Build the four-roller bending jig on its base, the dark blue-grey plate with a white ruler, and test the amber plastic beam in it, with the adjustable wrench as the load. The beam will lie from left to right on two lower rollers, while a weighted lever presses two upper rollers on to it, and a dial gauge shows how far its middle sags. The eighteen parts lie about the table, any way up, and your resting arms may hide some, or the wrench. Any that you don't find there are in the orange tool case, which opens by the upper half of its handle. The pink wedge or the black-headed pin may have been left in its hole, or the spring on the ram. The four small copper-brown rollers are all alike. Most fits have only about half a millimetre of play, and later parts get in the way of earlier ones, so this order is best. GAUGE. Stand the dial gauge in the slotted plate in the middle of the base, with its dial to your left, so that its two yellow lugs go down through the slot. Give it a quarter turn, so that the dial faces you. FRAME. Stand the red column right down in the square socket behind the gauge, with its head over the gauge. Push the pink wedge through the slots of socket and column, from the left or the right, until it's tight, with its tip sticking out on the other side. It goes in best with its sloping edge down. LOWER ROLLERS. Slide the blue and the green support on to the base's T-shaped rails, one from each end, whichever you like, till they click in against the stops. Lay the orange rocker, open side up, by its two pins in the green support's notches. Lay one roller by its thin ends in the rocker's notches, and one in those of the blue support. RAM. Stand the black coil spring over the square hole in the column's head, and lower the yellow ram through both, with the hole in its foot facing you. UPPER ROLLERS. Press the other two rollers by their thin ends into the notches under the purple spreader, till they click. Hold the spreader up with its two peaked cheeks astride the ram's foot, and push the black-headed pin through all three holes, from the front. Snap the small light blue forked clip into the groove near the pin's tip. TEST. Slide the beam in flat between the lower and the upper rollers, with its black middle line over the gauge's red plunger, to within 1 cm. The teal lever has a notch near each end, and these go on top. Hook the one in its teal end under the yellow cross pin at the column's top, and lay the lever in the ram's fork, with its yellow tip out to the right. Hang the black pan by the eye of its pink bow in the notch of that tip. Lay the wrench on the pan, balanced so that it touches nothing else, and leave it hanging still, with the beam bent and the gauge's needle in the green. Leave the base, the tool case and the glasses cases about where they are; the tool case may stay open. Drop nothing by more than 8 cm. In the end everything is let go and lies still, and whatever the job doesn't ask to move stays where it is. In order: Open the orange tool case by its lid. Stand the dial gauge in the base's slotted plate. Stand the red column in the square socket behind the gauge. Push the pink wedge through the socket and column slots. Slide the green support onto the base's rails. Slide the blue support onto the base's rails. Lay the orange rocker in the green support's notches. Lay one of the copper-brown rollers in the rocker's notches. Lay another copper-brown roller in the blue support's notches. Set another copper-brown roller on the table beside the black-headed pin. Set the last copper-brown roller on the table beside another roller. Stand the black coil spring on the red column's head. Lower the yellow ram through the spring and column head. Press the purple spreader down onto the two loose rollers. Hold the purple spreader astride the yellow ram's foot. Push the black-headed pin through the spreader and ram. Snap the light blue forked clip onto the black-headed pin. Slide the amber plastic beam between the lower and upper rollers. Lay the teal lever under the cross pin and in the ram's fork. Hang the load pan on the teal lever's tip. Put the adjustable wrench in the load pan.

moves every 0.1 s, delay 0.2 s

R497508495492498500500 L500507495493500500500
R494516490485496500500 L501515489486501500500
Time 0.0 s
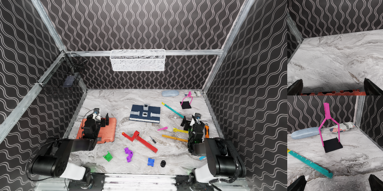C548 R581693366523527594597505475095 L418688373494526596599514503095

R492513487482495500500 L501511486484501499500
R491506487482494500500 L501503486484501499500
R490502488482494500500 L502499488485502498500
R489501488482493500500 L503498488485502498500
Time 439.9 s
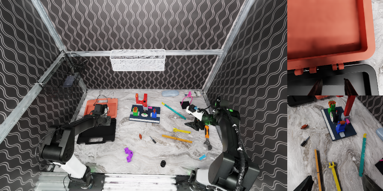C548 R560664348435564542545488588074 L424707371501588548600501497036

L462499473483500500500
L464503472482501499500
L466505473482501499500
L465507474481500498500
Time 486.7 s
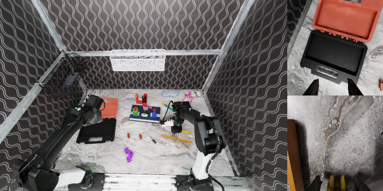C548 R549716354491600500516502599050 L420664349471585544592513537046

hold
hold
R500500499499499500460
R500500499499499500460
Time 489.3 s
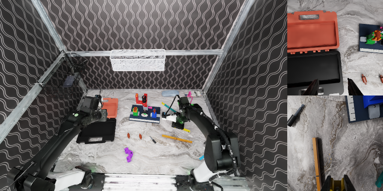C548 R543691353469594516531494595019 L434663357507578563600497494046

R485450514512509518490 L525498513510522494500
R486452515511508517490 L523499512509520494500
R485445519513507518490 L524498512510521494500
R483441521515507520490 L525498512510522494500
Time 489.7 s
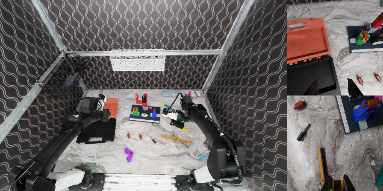C548 R539682353458588522539495592019 L439663360520573565597493478046

R484442520515506519490 L524500511509521494500
R482439520515505520490 L525501511509522494500
R481437521515504520490 L525503512508522494500
R481438521515504520490 L525505511508521494500
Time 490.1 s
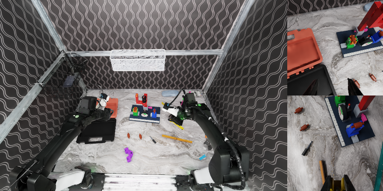C548 R534671356445577531545496589019 L445661363536566566591490460046

R479436521515503521490 L525504511508522494500
R478433521515502522490 L526503510509523494500
R479433521515501521490 L524502509509522494500
R477432520515499521490 L524502509510522494500
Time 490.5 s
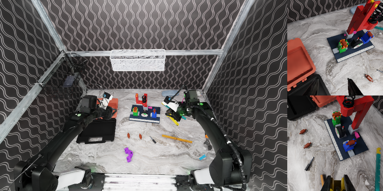C548 R530661360435567537549499587019 L449662365548562563584488447046

R475433519515497522490 L525501508510523493500
R476436518514497521490 L523502508509522494500
R475438519514495521490 L524502507509522493500
R473438520513494521490 L524499508510523493500
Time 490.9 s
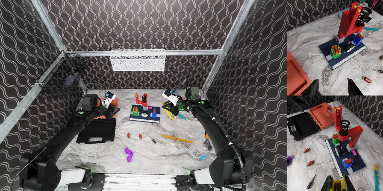C548 R522646365423549541548502588019 L455664368562555556572488432046

R475442519513494520490 L523495508511522493500
R474441519513492520490 L523493509512523492500
R472440518514491521490 L524491509513524492500
R476443516514491518490 L521491508512521492500
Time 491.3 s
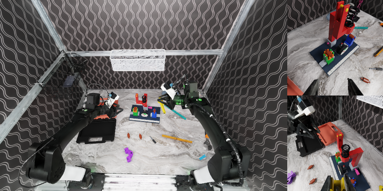C548 R515637370414533538542507590019 L460665371573550547559488420046

R473446517514489518490 L523492507512523492500
R471446519514487519490 L525493506512524491500
R477453515513490515490 L520494505511521493500
R478461515512489514490 L520496504510521493500
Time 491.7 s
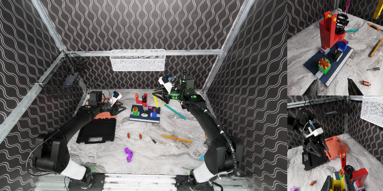C548 R506629377406517530532509594020 L466665374583543537544491411046

R479464515512490512490 L520496502510521492500
R483465513513492510490 L517496501508518493500
R485472513512493509490 L516500499506516494500
R487475511511494507490 L514500499505515494500
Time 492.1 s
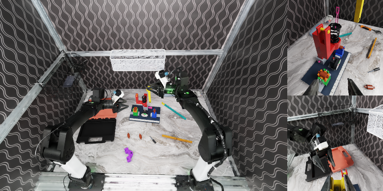C548 R500626382403508522522509597019 L469664377588538529533495406046

R488475513512495507490 L514499500505514494500
R492477508511497506490 L511502497503512495500
R494481506510498505490 L510503495501510496500
R496481505510498504490 L509502496501509496500
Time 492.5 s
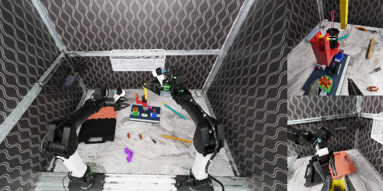C548 R496627385401503516516509598020 L471663379591534523525499403046

R496483506510499504490 L509502497501508496500
R496485507509499504490 L508504497501508496500
R497484505509500503490 L507505496500507496500
R498487505508501503490 L507504496500507496500
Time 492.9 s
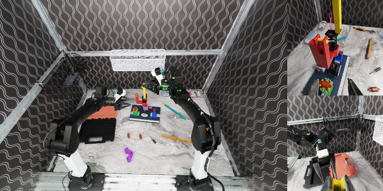C548 R495627386401501513513507599020 L472663379592533521523500403046

R499490505507502502490 L506503495500506497500
R499492505506502502490 L506502495500506497500
R500492505506502502490 L506502495500506497500
R500492505506502502490 L506503495500506497500
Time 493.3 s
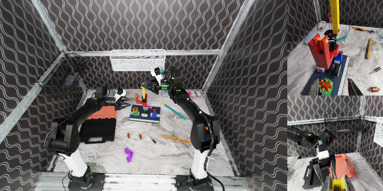C548 R494627387401500512512506599020 L472663379592533521522499402046

R500492504505502502490 L505503495500505497500
R500492504505502501490 L503502496500504498500
R500492504505502501490 L501500498
R500492504505502501490
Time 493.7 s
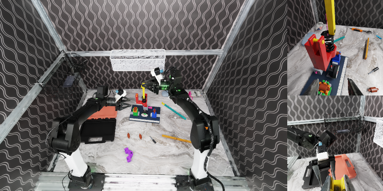C548 R494627387401500512512505599020 L474664378594531517518499402046

R500492504505502501490
R500492503504502501490
R501492502504501501490
R501492502503501501490
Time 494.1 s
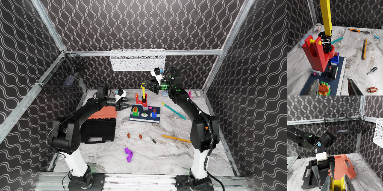C548 R494627387401500512512504599020 L474664378594530515516499401046

R500494501
R501497501
hold
hold
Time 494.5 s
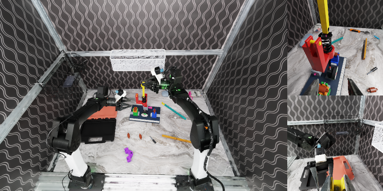C548 R494625387401499512512501599020 L474664378594530515516499401046

hold
R501501500501499499490
R502503499502498499490
R503504500
R503506500
R503506500
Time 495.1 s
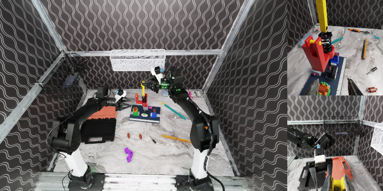C548 R494624388401498513513499599020 L474664378594530515516499401046

R502505499
R502504498
R502504498
R502504498
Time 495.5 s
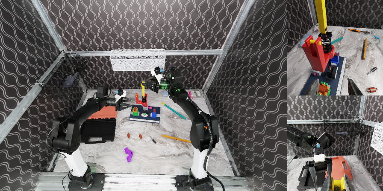C548 R494625388401499512512499599020 L474664378594530515516499401046

R501504498
R501503499
R501503500
R501503501
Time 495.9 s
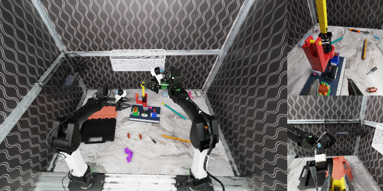C548 R494625387401499511511498599020 L474664378594530515516499401046

R501503501
R501503501
R500503501
R500502500
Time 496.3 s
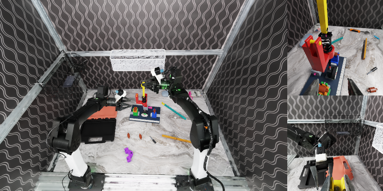C548 R494625387401499511511499599020 L474664378594530515516499401046

R500502500
hold
hold
hold
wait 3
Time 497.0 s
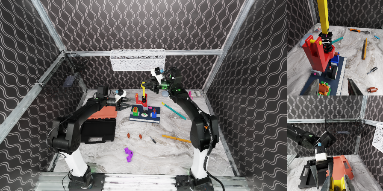C548 R494626387401499511511499599020 L474664378594531515516499401046

R500502500501499500490
R500504500
R500507500
R500509500
R500506500
R500504500503499500490
R500503500504500500490
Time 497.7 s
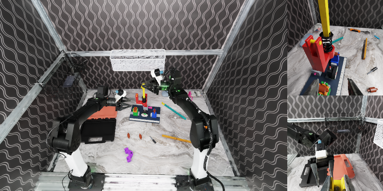C548 R494630387401500510510502599020 L474664378594531515516499401046

R500502499504500501490
R500504499503500501490
R500503500504500501490
R500500500504500501490
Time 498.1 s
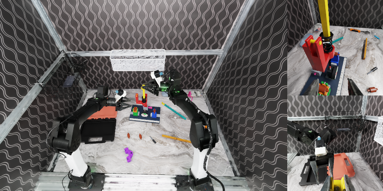C548 R494632387401500510510501599020 L474664378594531515516499401046

R500501500503500501490
R500504500503500501490
R500503500
R500504501
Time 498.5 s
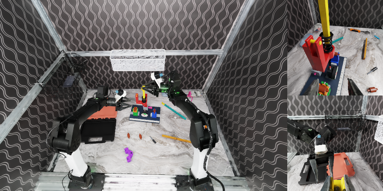C548 R494634387401500510510500599020 L474664378594531515516499401046

R500503501
R500503500
R500504500
R500504501
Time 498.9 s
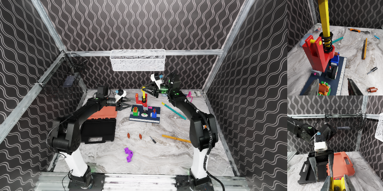C548 R494636387401500510510500599020 L474664378594531515516499401046

hold
hold
R501497500
R501496500
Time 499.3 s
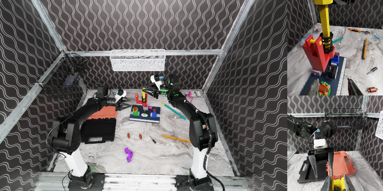C548 R494638387401500510510500599020 L474664378594531515516499401046

R501497500
R500498500
hold
hold
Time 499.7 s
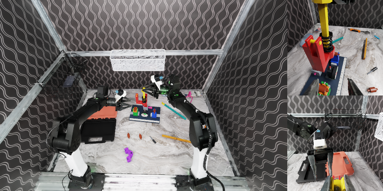C548 R494637387401499510510498599020 L474664378594531515516499401046

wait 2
R500501499498500499490
hold
R500503499
R500503499
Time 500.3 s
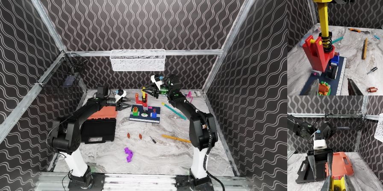C548 R494637387401499510510498599020 L474664378594531515516499401046

R500502499
R500502499
hold
hold
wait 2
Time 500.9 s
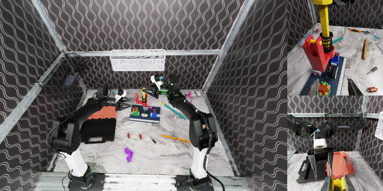C548 R494638387401500510510499599020 L474664378594531515516499401046

hold
hold
hold
hold
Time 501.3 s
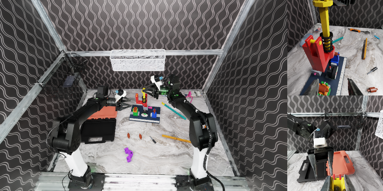C548 R494639387401500510510500599020 L474664378594531515516499401046

R500499500499500500490
R500500500
R500501501
R500502501
R500502502
R500503502
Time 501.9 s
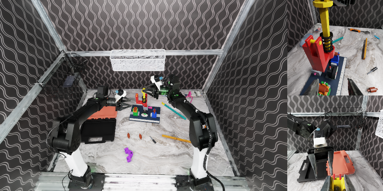C548 R494639387401500510510500599020 L474664378594531515516499401046

R500503502
R500503502
R500503502
R500503502
R500503502
R500503502
R500502502
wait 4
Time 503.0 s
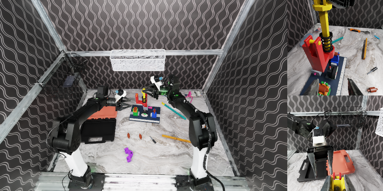C548 R494640388401500510510501599020 L474664378594531515516499401046

hold
R500502500499500500490
R500505501
R500508501498500500490
R500508501
R500511501497500499490
R500511501497500499490
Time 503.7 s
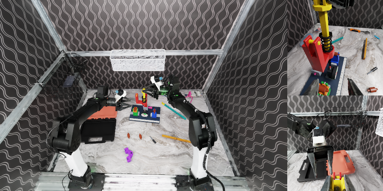C548 R494640388400500510510501600020 L474664378594531515516499401046

R500513501497500499490
R500514500496500499490
R500515500496500499490
R500517500496501499490
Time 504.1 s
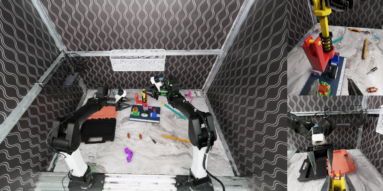C548 R494642388400500510510502600020 L474664378594531515516499401046

R500518500496501499490
R500519501496501499490
R499519501496500499490
R499521501496500499490
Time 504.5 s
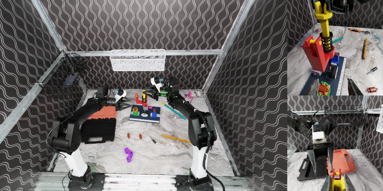C548 R494644388400500510510501600020 L474664378594531515516499401046

R499520501496501499490
R500520500496501499490
R500521501495501499490
R499520501495501499490
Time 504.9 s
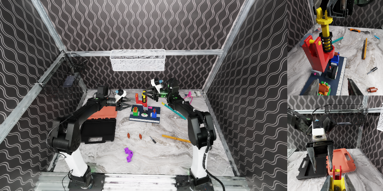C548 R494646387400500509509500600020 L474664378594531515516499401046

R499520501495500499490
R499520500496500499490
R499519500496500499490
R500519500495501499490
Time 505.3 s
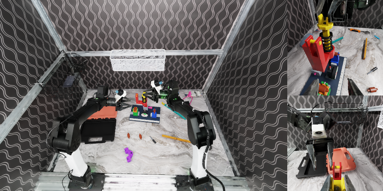C548 R494649387400500509509501600020 L474664378594531515516499401046

R499519500495501498490
R500518500495501498490
R499516500495500498490
R499515500495500499490
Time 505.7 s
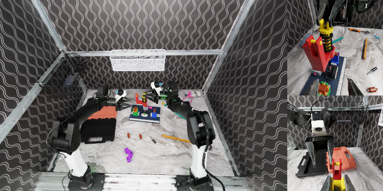C548 R495651387400500509509500600020 L474664378594531515516499401046

R499514500495500499490
R499514500495501499490
R499512500495501499490
R499510500495501499490
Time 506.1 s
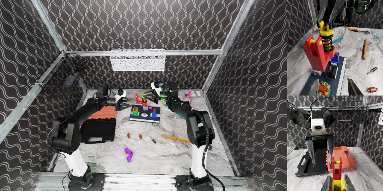C548 R495652387400500509509500600020 L474664378594531515516499401046

R499509500495500499490
R499508500496500499490
R500507500496500499490
R500507500496500499490
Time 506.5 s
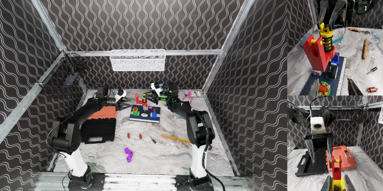C548 R495653387401500510510501599020 L474664378594531515516499401046

R500507500496500499490
R500506500497500499490
R500506500497500499490
R500502500498500499490 L499507494499498504500
R500498500499500500490 L498513489498497508500
R500499500499500500530 L496521476496496513512
R500499500499500500530 L495525463495495517512
R500498500500500500525 L495518462497496516507
R502491500504500501500 L494515462498496517510
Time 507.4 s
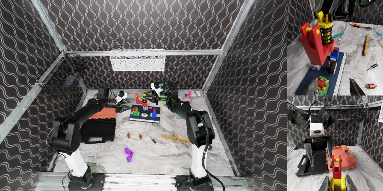C548 R495655387400501510510506599048 L473671374590540517520496402057

R503481499508500502500 L493518462498496518510
R504477498509500502500 L492522460496496518505
R507475498509500502500 L492524458495495519510
R511473497509500502500 L491524458495495519510
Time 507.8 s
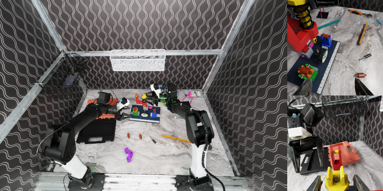C548 R495658387401503510510511599048 L473676362582554517523496403067

R514472497509499502500 L490523460495495518506
R518469494509500501500 L489523459495494518510
R520466491509501501500 L489524459495493519510
R520464490510502500500 L489523460495493518505
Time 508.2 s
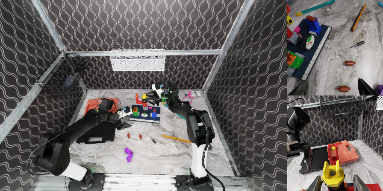C548 R498659389401503511512513598048 L472682351572568517525497403081

R524465485510505499500 L489522460495492518508
R528468482509508498500 L487523460494492519508
R529473481508510497500 L487523461494492518500
R531476482508513495500 L487523460494492518500
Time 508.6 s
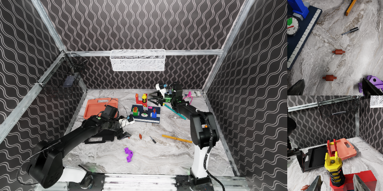C548 R505658385401506516517518597048 L472688338559580516529498404094

R533480481507515494500 L486524459495491518500
R531483481506514494500 L486522462495492517500
R533484480505515493500 L487521465496492516500
R534486480504515492500 L487520467496492515500
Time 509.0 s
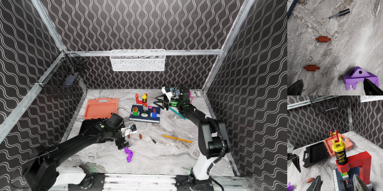C548 R517659378406514530533523592048 L471695324543589513531498405094

R531487481505514493500 L488517470497493513500
R532487481504514492500 L488515473497494512500
R533489480504515492500 L488512478498495511500
R531489481504514492500 L489511481498496509500
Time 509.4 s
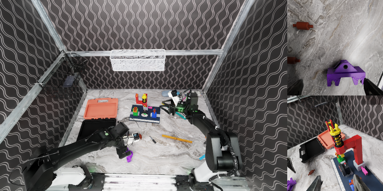C548 R526661372412522541546526585048 L471700316533594511533499406094

R532489480504514492500 L489510484498497508500
R533490480503514491500 L489510487499498507500
R530491481503513492500 L489508489499499506500
R532491480502513491500 L489508491499499505500
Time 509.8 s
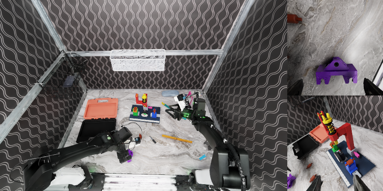C548 R538664364422532554562529573048 L471701311528595510534500406094

R533492479502513490500 L489507494499498504500
R530492481503512491500 L489506495499498504500
R528492481503511491500 L490505495499498504500
R525492483503510491500 L490505496499499504500
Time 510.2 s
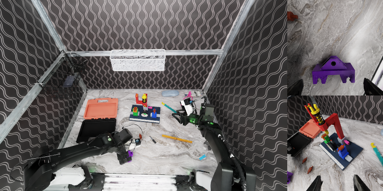C548 R548666357433541562574529560048 L471702310527596510534500406094

R524490486504509492500 L490505496499499504500
R518489489505506492500 L491504496500499503500
R515488491506505493500 L494503497
R513487494507504493500 L497500499
